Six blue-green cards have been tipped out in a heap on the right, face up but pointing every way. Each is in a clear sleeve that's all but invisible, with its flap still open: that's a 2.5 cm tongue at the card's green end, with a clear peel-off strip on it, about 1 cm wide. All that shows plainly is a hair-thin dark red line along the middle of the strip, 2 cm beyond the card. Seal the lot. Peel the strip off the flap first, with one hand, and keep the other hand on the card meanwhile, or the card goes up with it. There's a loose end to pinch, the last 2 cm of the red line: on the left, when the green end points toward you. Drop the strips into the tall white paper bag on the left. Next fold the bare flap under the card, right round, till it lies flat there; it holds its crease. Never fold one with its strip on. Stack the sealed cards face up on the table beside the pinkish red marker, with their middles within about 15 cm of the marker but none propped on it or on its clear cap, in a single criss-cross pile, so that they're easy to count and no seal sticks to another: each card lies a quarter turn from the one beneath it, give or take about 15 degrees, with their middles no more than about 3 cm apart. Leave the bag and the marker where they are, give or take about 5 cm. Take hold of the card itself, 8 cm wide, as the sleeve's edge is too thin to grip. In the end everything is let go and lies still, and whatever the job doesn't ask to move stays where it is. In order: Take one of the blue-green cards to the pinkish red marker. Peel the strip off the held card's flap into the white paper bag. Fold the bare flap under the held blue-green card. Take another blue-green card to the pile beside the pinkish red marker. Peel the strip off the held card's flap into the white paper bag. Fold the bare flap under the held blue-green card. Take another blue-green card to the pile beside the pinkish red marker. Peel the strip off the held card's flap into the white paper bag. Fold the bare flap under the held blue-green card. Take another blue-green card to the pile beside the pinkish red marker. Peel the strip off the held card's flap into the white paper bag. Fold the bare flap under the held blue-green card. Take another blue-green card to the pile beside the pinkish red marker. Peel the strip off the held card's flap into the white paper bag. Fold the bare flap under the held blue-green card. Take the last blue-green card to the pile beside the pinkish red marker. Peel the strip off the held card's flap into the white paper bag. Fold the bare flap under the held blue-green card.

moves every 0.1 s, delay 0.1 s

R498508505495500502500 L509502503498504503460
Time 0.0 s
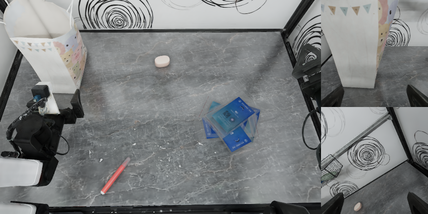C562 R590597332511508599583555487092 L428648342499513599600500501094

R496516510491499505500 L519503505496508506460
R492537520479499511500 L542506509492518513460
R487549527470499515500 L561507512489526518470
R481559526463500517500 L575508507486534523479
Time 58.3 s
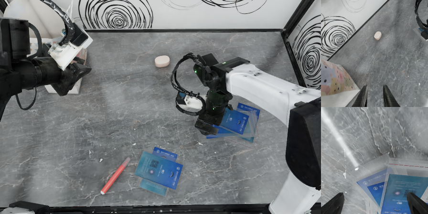C562 R548669331502600497539502592091 L460617337552564556555524420024

R551494521502491501500 L557534448505549508500
R537499515502492501500 L554533443505550506500
R519503510502493500500 L550530439506550504500
R506505507502493500500 L546530435506550502500
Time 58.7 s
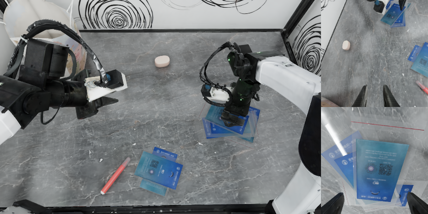C562 R563668336502600498536501593091 L476630321566569529509531405024

R502505504501495500500 L539528432506549500500
R503504501 L534525431505548498500
R503502500 L525517443504539496500
R503501500 L518511455502531495500
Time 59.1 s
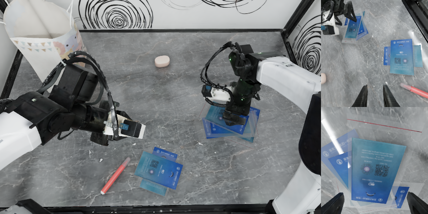C562 R563669336502600499533500594091 L486640302571571501465536413024

R503501500 L510503472501519496500
R503501500 L506499482499511496500
R502501500 L504498487498507497500
L503498489497505497500
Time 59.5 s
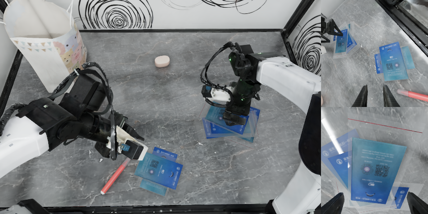C562 R563669337502600499531500595091 L488641298571570494455539420024

L503497489496504497500
L503497489496504497500
L502498491496503498500
L501499493497502499500
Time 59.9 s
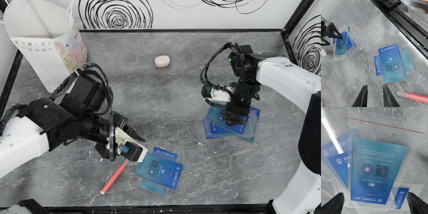C562 R563670336502600499531501595091 L489641296573568491454539420024

L500500496
hold
hold
hold
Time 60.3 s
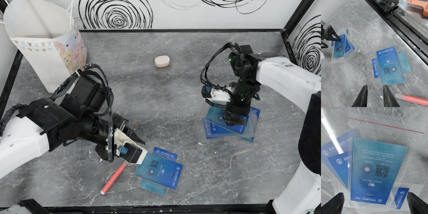C562 R563670336502600499531501595091 L489640295573568489453538420024

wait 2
R500501499500503500500
R499503499500505499500
R498507499500511498500
R497510498500515497500
R497510499500516497500
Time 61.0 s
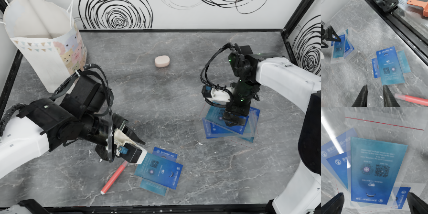C562 R563671336503600498538501593091 L489640295573568489453537420024

R495508499500514497500
R496508501501509498500
R497508501501506499500
R498508501501504500500
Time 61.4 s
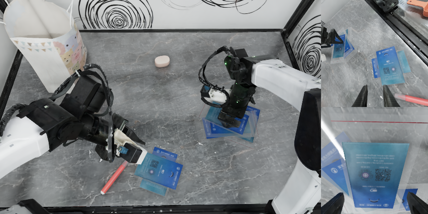C562 R563674336505600497546500589091 L489640295573568489453537420024

R498508501
R498506501
R498504501
R498503501
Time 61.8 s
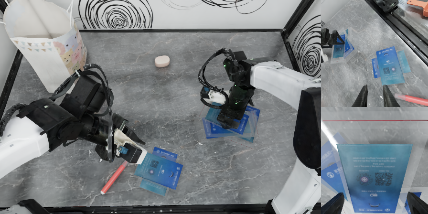C562 R563676335505600497547500588091 L489640295573568489453537420024

R498502501
R498504501
R498506500
R498507500
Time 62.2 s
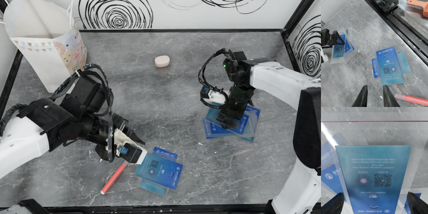C562 R563676336505600497547500588091 L489640295573568489453537420024

R498507500
R498504501
R498502501
R498501501
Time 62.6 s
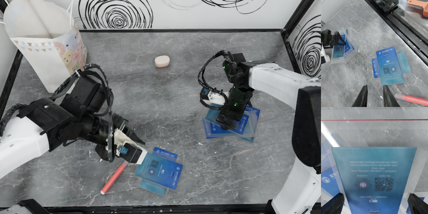C562 R563678336505600497547500588091 L489640295573568489453537420024

R498501500
R498501500
R498501500
hold
hold
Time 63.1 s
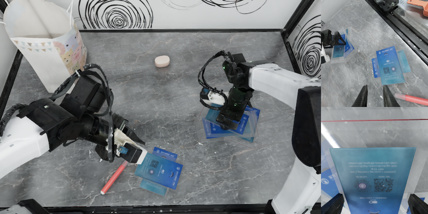C562 R563678336505600498549499587091 L489641295573568489453537420024

hold
hold
hold
hold
R500500499500499500474
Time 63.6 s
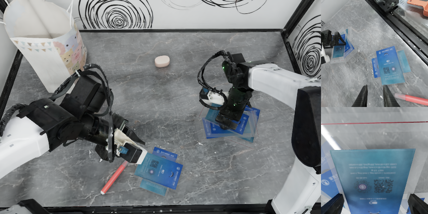C562 R563678336505600498549499587091 L489641295573568489453537420024

R500500499500499500474
R500500500500500500485
R500500500500500500487
R500500500500500500487
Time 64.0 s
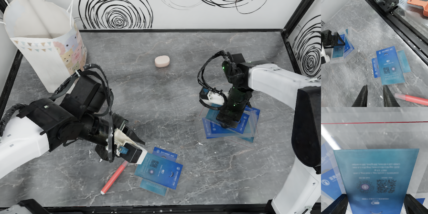C562 R563678336505600498549500587079 L489641295573568489453538420024

R500500500500500500487
R500496500
R500492500
R498481499501498500490
R496471499501496500490
R484460497505485499490
R473452497510474498490
R458449492516458496490
R450452487519447495490
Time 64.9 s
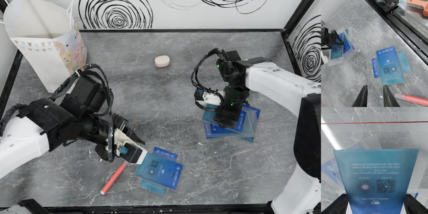C562 R554668334506600505529493595079 L489641295573568489453538420024

R448459479520441492490
R449462479522439492490
R451462478525439491490
R452460477527439491490
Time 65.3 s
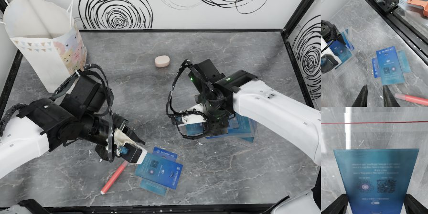C562 R534658323502597525466477591079 L489641295573568489453538420024

R456460476528442492490
R458460476528445493490
R470467483524457494490
R478472490520468495490
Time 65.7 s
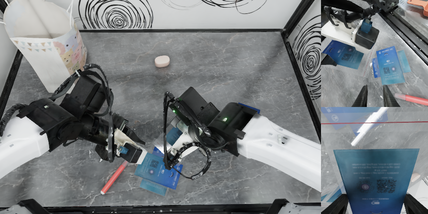C562 R521650311489591541424466556079 L489641295573568489453538420024

R488480501514482497490
R494485506510491499490
R498487508508496501490
R499488507506498501490
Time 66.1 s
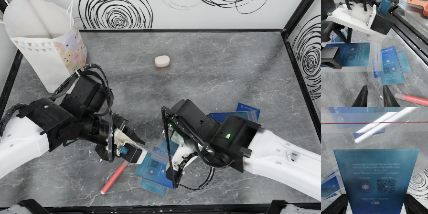C562 R517647309483587547413465535079 L489641295573568489453538420024

R499488506506499502490
R499487506505500502490
R499488505505500502490
R499492504503500502490
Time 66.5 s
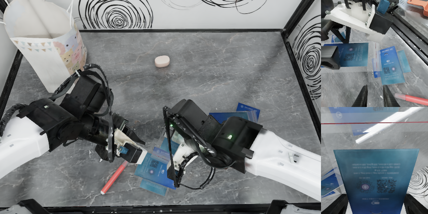C562 R517646309483586549413463533079 L489641295573568489453538420024

R499495503
R499498502
hold
hold
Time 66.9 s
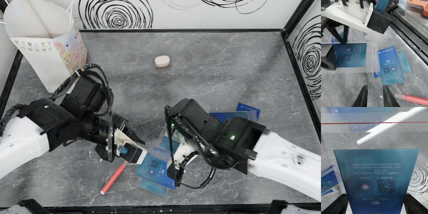C562 R516645310481584551413462532079 L489641295573568489453538420024

hold
L503502500
L505505500500500499500
L510512500500500498500
L514518500499500497500
L517518501500499497500
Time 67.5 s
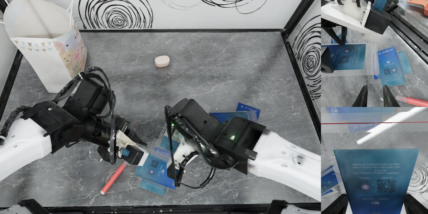C562 R516645310481584551413462532079 L491644295573567488452538421024

L518515503500499496500
L517509504501498496500
L516506505501498497500
L513504504
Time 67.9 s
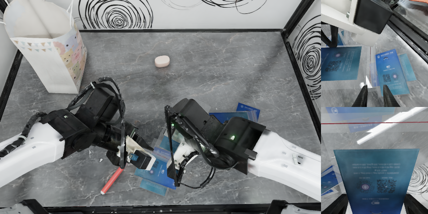C562 R517645310482584551413462531079 L495650294574566487452538421024

L510502504
R497498500 L507501504
R496498500 L505500503
R497499500 L503500502
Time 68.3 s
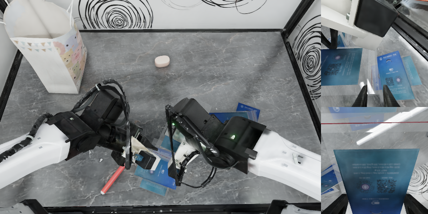C562 R517644310482584551413462531079 L497650295575565488453540421024

L502500501
hold
hold
L500501501500499501476
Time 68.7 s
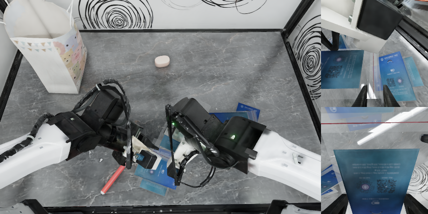C562 R516644310481584551413461532079 L498650295575565489454540421024

L500501500500500500476
L500501499500500500491
L500501500500500500491
L499500500500500500491
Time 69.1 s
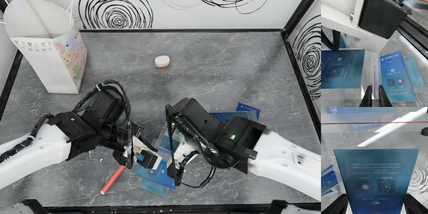C562 R516645310481584551413461532079 L498650295575565489454540421010

L500499499
L501497498
L502493495
L504489493
L504484490499501498491
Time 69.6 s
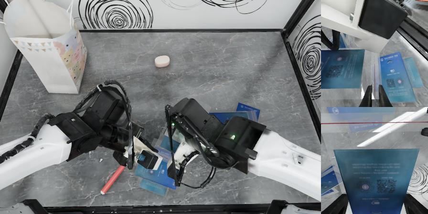C562 R517645310482585550413462532079 L498650294575565489454539420010

R499499502 L504478487498502496491
R498498502 L503470483495505490491
R499499502 L501463480492508485491
R502501502 L499457477489511479491
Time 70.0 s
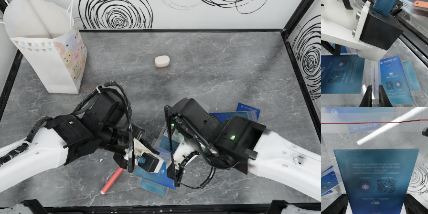C562 R515643310479584550414460531079 L499646291577562487454540420010

R506504501500502497490 L497452473486513475491
R506504500500501497490 L496457475487513477491
R505505499 L497465478489512480491
R504505499 L498475484493509486491
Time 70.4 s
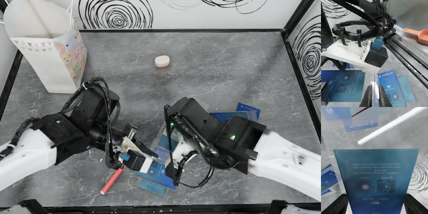C562 R515643310480583552414460531079 L499636286586544473455539420010

R503505498 L499482489496506490491
R503505497 L499485493499504493491
R503505497 L499487495500502494491
R503505498 L499488496500502495491
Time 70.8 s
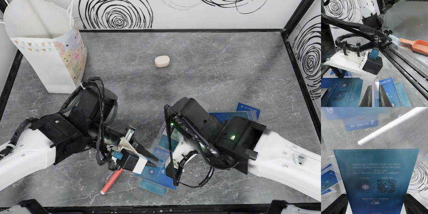C562 R516643310480583552414460531079 L499635284587539469454538420010

R502503498 L499488497501502495491
R501502499 L499490498501501496491
L499493500
L500496500
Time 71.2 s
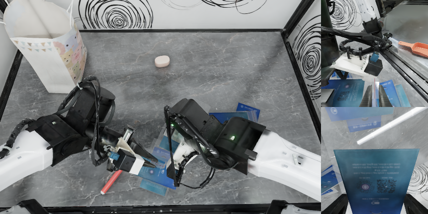C562 R516644310481584551413462532079 L498632283588536468454540421010

hold
hold
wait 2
L501506502
L502511504
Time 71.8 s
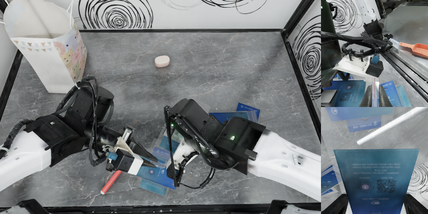C562 R516644310481584551413462532079 L498631284588535468455541421010

L504523508
L506534511
L507539514
L507538516
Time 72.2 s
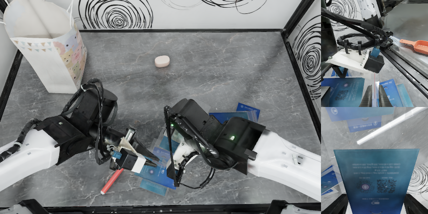C562 R516644310481584551413462532079 L499640286587536467454538419010

L504531517503501499491
L502527516503501498491
L499523514503501498491
L498521512503502498491
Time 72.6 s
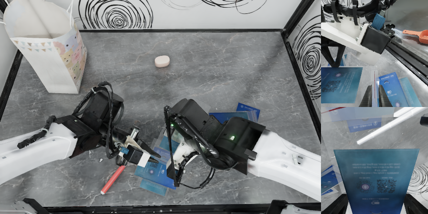C562 R516644310481584551413462532079 L500649291588536468455537419010

L497519510503502498491
L497519509502502499491
L499516509502502499491
L500513510
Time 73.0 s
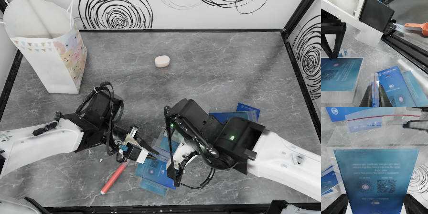C562 R516644310482584551413462532079 L499655294588536468455537419010

L503506513503501499491
L506499515503501498491
L508494516502501499491
L509493517
